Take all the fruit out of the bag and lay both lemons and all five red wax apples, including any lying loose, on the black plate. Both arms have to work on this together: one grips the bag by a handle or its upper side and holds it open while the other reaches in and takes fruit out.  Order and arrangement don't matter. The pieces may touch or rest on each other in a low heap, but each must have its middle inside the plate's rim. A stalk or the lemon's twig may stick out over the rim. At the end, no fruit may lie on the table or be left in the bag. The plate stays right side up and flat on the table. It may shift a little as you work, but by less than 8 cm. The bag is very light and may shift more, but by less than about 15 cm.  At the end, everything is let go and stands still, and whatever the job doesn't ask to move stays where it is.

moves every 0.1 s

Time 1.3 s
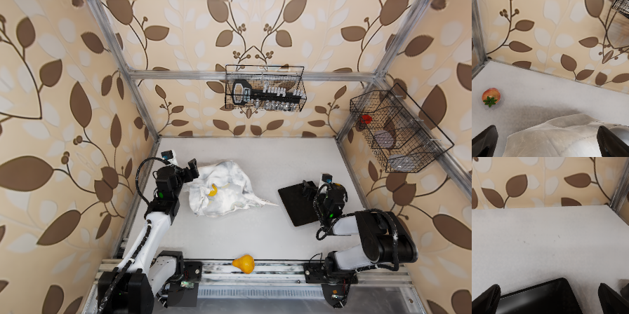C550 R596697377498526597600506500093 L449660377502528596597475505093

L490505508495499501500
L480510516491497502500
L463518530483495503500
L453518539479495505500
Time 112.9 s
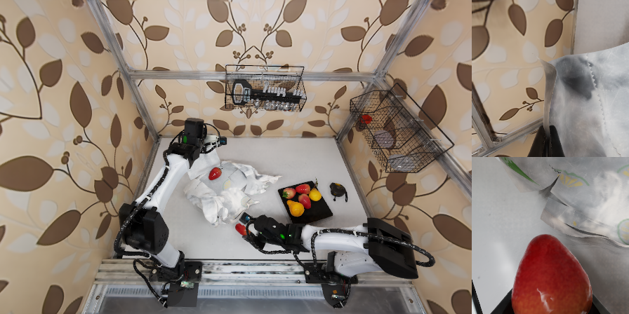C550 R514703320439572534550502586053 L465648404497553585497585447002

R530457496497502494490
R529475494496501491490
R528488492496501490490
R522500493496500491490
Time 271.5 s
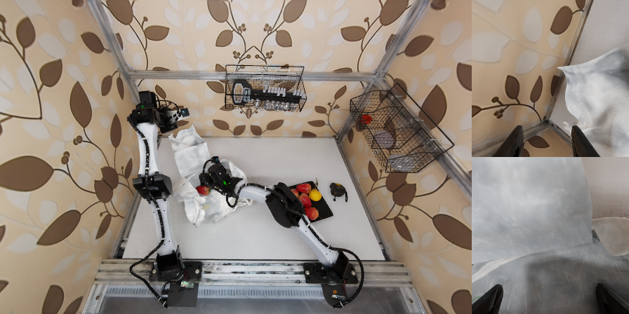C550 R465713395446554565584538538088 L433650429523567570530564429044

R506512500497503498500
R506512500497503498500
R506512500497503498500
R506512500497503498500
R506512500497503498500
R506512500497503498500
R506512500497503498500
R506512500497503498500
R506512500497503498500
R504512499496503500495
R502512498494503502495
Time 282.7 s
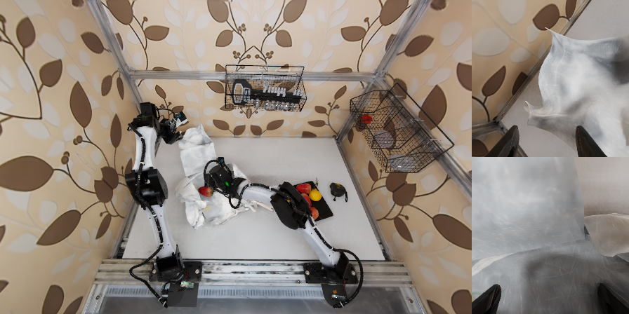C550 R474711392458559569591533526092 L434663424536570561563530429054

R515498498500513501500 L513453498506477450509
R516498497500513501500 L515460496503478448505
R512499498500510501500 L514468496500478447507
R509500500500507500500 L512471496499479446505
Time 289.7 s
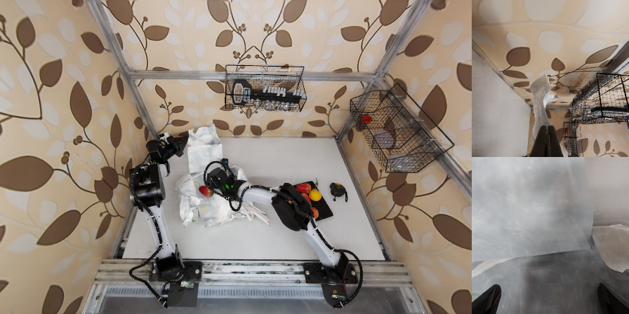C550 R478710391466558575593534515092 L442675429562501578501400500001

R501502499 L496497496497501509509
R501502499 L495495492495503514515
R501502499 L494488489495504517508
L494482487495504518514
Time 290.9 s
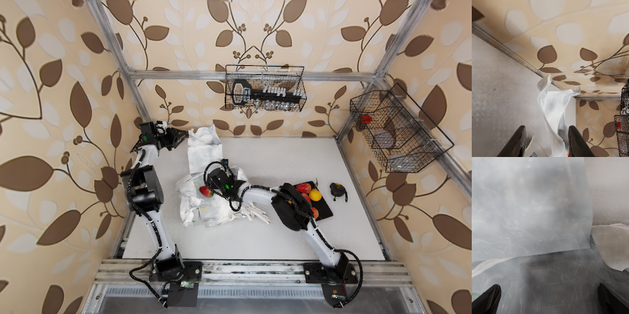C550 R479711391467558574593534515092 L439671428560539570547412508038

L508506490489503519500
L506510490489502518505
L505517491488502518500
L504524492486502516500
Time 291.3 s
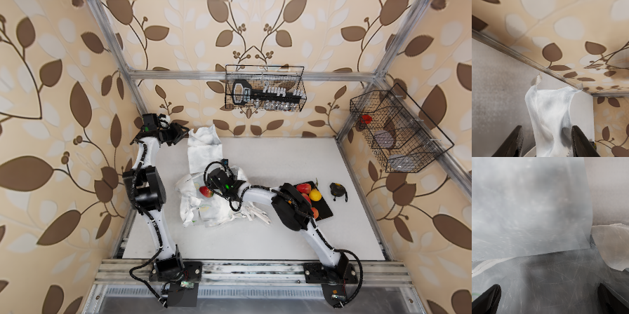C550 R479711391467558574593534515092 L442667428553552567565424508044

L504525494486501515500
L506526496488501512500
L508527497490500509500
L509527500491500505500
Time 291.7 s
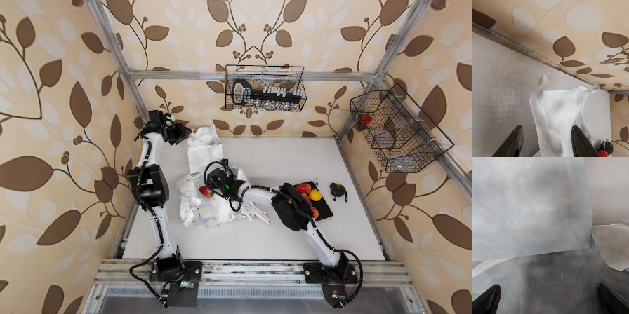C550 R479711391467558574593534515092 L444672430548561563573432510044

L508526503493499503500
L505519502494499502483
L502512499495498501483
L501505498497498501491
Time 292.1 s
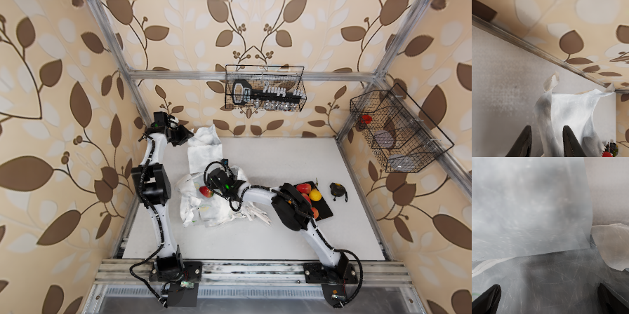C550 R479711391467558574593534515092 L446676431547564561574434512028

L500503497497498501500
L501503496497499501500
L501503496497499500500
L501503496497499500486
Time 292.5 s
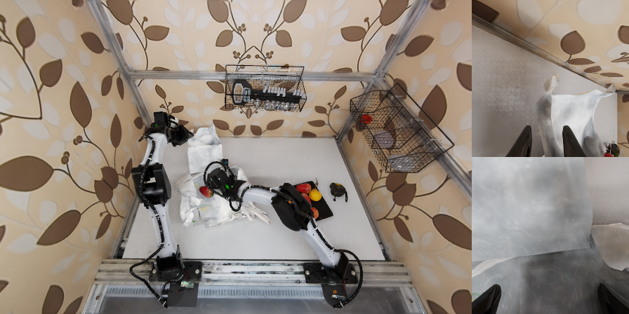C550 R479711391467558574593534515092 L446677431546565561575435513025

L501502496497499500486
R499498501 L501502496497499500491
R497493503 L502504496
R497493503 L502504496
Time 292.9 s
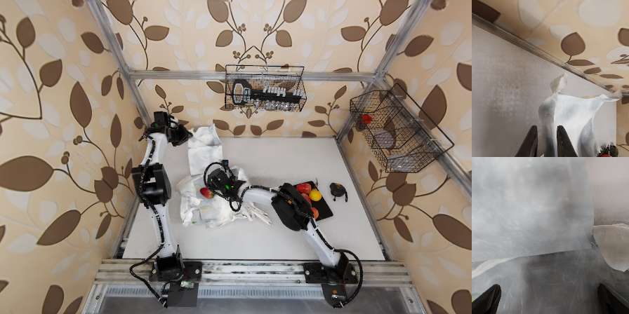C550 R479712390468560573593532515092 L445676431546565561574434514017

R497493503 L502504496
R497493503 L501503496498501500483
R497493503 L502504496
R498493504 L502505496499502501484
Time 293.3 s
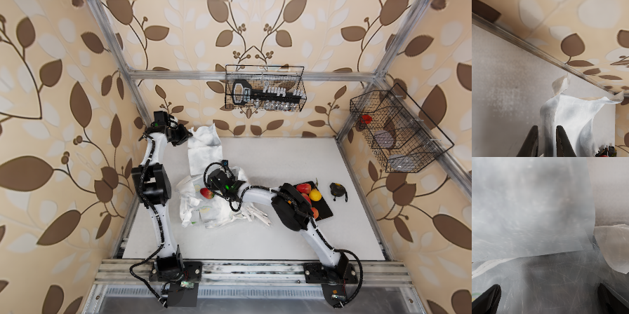C550 R479712390467560573593532515092 L445676431545565561573434515015

R498493504 L502505496499502501485
R498494503 L502505496499502501485
R497494503 L501505496
R497494503 L501505497
R497494503 L501505497
R497494503 L501505497
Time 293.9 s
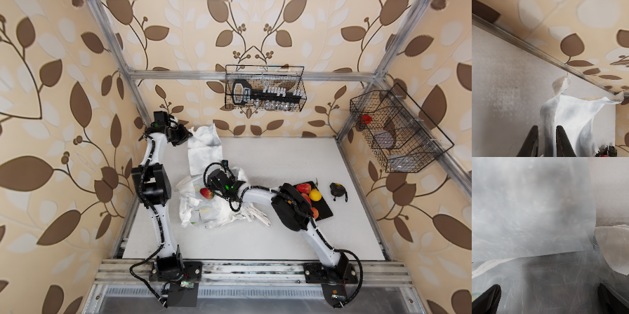C550 R479712390467560573593532515092 L445676431546564561574434515015

R497494503 L501505497
R497494503 L501505497
R498494503 L501505497
R498494503 L501505497
R498494503 L501506497
R498495503 L501506497
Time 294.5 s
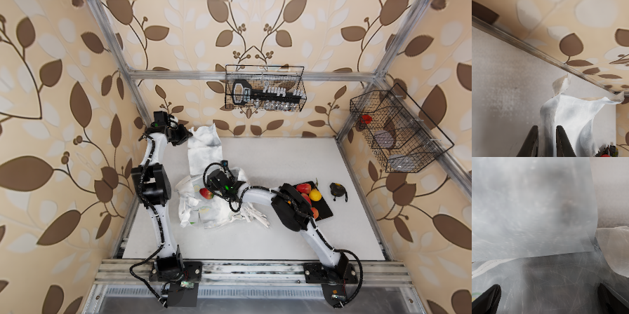C550 R479712390467560573593532515092 L446675431546564562574434513015

R498495504 L501506497
R499495504 L500506497
R499495504 L500506497
R499496504 L500506497497500500490
R499495504 L501506497497500500490
R499496504 L501507497497500500490
R500496504 L501507497497500500490
R500496504 L501507497496500499490
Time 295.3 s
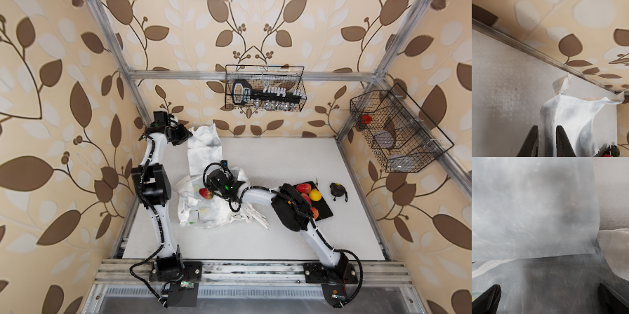C550 R478712389467560573593532516092 L446675431546564562575435512015

R500496504 L501507497496500499490
R500496504 L500507497496500499490
R500497503 L501507497496500499490
R501497503 L501507497496499499490
R501497503 L501508496496499499490
R501497503 L501508496496499499490
R501497503 L500508496496499499490
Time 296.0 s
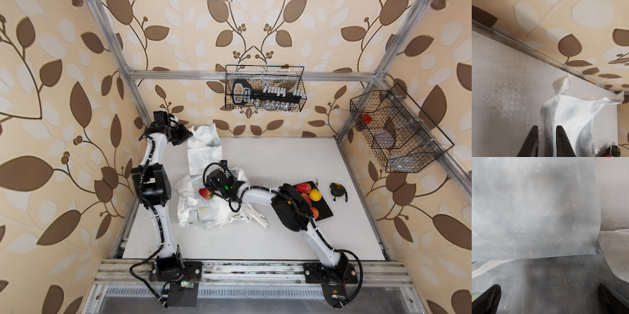C550 R478712389466560573593533517092 L446675432546563562575435511015

R501497503 L500508496495499499490
R501497503 L500508496495499499490
R501498503 L500508496495499499490
R502497502500504499500 L500506497495499499490
R503496501500506497500 L500503498495499499490
R504496500499508495500 L500504498495499499490
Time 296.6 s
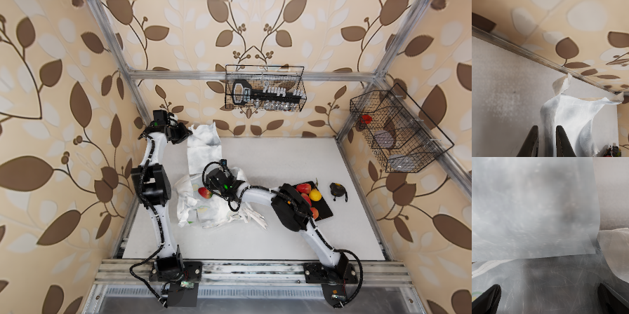C550 R477710390467559573593534515092 L445672432545562564576435509015

R508498497498510492500 L501510496493499498490
R511503494498511489500 L501518494491499497490
R515505495498512488500 L502520493490499497490
R519506497498512487500 L502520493490499497490
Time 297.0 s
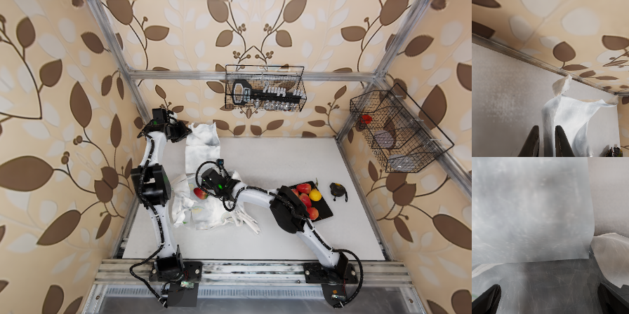C550 R474707388472561574594532510092 L445670433545561565576436508013

R523507498497513486500 L502520493490499496490
R526509500497514484500 L502521492490499496490
R528510500497515483500 L502522492489499496490
R529511499497515483500 L503523491488499496490
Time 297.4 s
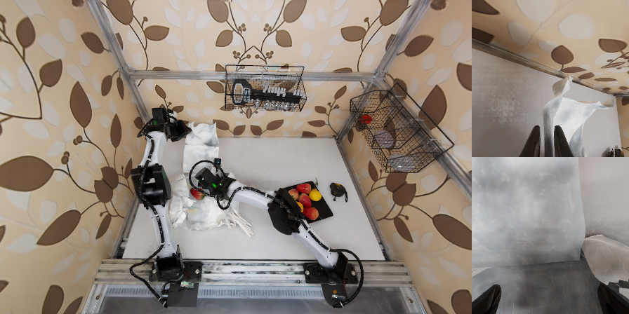C550 R473705387478563574596529504092 L445669434544560567577436506012

R532511499498515482500 L503525489487499496490
R536512499498515480500 L503526489487498496490
R539512500498516478500 L503527489487498496490
R541513503499515479500 L503527489487498496490
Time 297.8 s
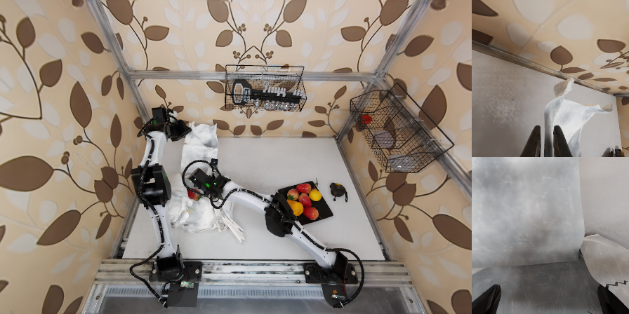C550 R470704384483566573596527498092 L445669434544560567577436505011

R544515505500513479500 L502527488486498496490
R547515507500511479500 L502527488486498496490
R546515508501510480500 L500526488486498496490
R545516509501510480500 L499526488486497496490
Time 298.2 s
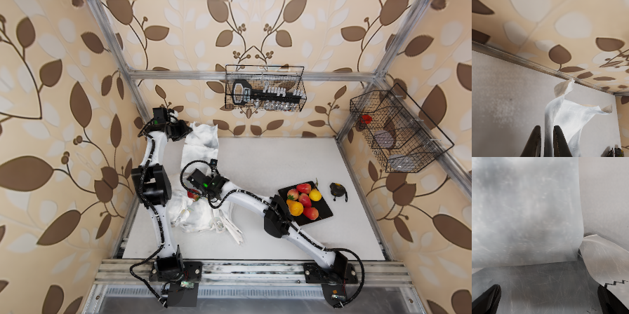C550 R470704383486567573596526495092 L446669434545559567577436505011

R544516509501510480500 L498526488486497496490
R544516509501510480500 L498526488486497496490
R544516510501510480500 L498526488486497496490
R544516510502509481500 L498526488486497496490
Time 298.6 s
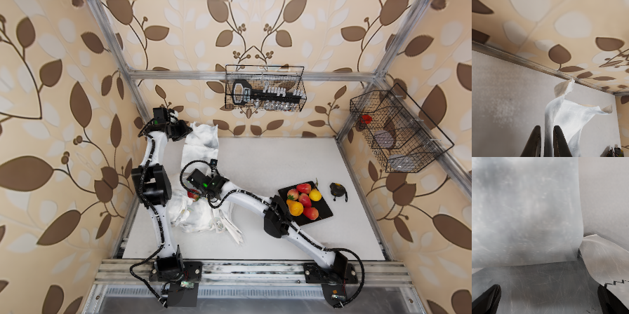C550 R470703383486567573596526494092 L446669434545559566577436505011

R544516510502509481500 L497526488486497496490
R544517510502509481500 L497526488486497496490
R545515509500508481500 L497527489486497496490
R545514509499508481500 L497527489486497496490
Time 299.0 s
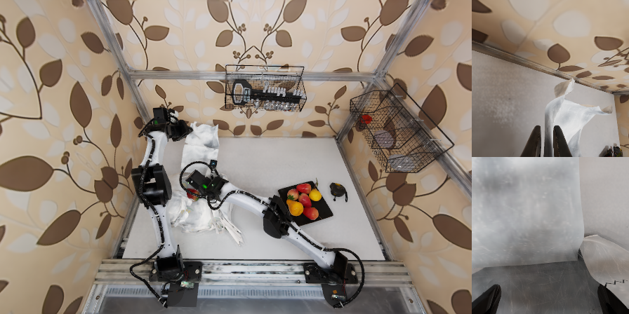C550 R469704384487565575596526494092 L447669434546559566577436504011

R545514508499508481500 L496527489486497496490
R545514508498508481500 L496527489486496497490
R500500500500500500500 L500500500500500500490
hold
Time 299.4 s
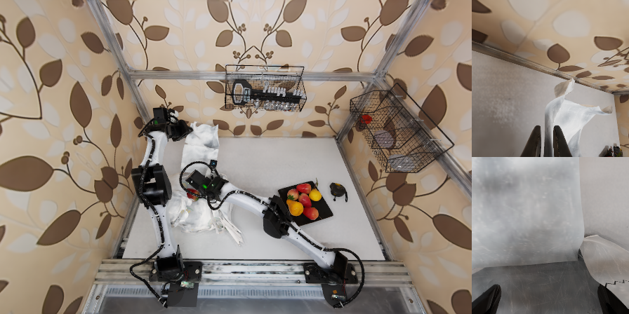C550 R469704384486565575596527494092 L447668434546559566577436503010

hold
R506503501500501497500 L498504498497499499490
R510506501499502495500 L495507497496497498490
R511507500499502494500 L494508497495497498490
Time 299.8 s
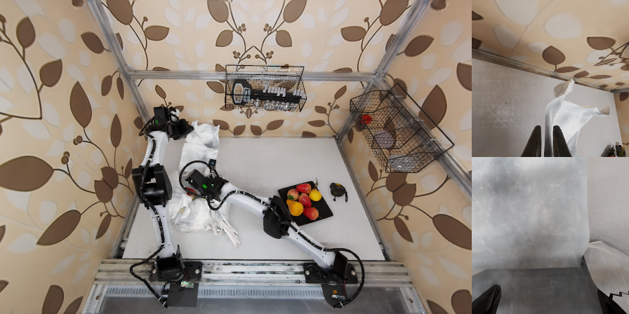C550 R467703384483564575595530495092 L448667435547557567578437499010

R511507500499502494500 L494508497495497498490
R512508500499502494500 L494508497494497498490
R511507500499502494500 L494509497494496498490
R515511500499502494500 L498511497494496498490
R518515501499502494500 L501514497494496498490
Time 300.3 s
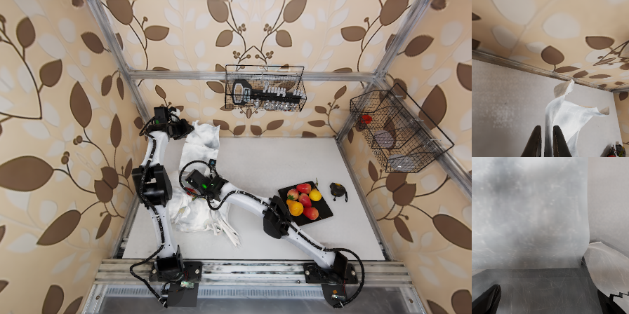C550 R467703384484564575595530495092 L449667435548557567577437498010

R521519501499501494500 L505517497494496498490
R522521500498501495500 L506518497494496498490
R519519500497500495500 L506519497494496499490
R515518501497500495500 L506522498494496499490
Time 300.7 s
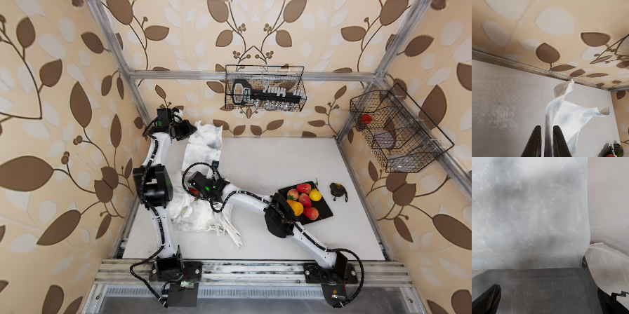C550 R470704384485562577595531494092 L452667434549555567577436497010

R512517500496499495500 L506525498493495499490
R511517500495499494500 L508529498492495499490
R511517500495498494500 L507530498490495499490
R511517499495498494500 L506531498489495499490
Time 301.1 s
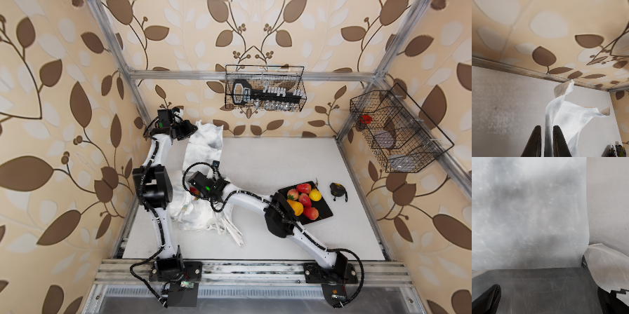C550 R471704384486561578595530493092 L453666435549552570577437493010

R509517498495498495500 L505531497487494499490
R509517498495498495500 L504532497487494498490
R509517498495498495500 L503532497487494498490
R509517498495498495500 L503532497487494498490
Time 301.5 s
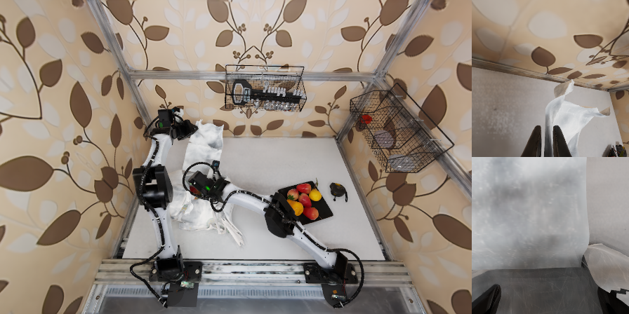C550 R471704385486561578595530493092 L454666435549552570577437492010

R509517497495498495500 L503532496487494498490
R509517497495498495500 L503532496487494498490
R509517497495498495500 L503532496486494498490
R509517497495498495500 L503532496486494498490
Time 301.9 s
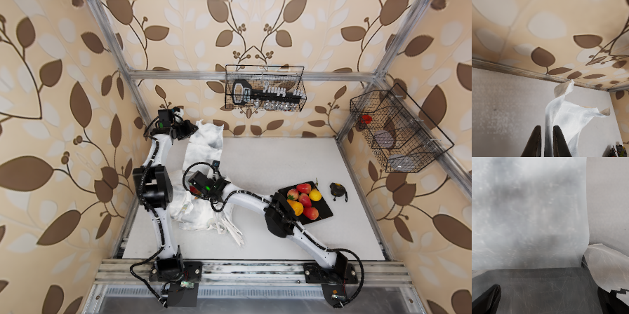C550 R471704385486561578595530493092 L454666435550551570577437492010

R509517497495498495500 L503532496486494498490
R509517497495498495500 L503532496486494498490
R509517497495498495500 L503532496486494498490
R500500500500500500500 L500500500500500500490
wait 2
L498503500
L496505499497497499490
